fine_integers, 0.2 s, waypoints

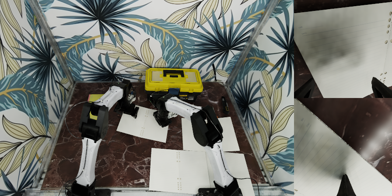R 381 -53 15, 4 2 -100, -88 -48 -4, 0. L 432 144 42, -2 -16 -99, -37 -92 16, 95. Camera -116 48 897, 62 -2 -78, -1 -100 1
38128,-5254,1518,-26740,15818,-408,0,43194,14373,4158,29258,-5558,156,9471

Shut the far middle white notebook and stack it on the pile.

37631,-5575,-1475,-27019,15881,-34,0,41238,11041,6765,27936,-5669,1473,9450
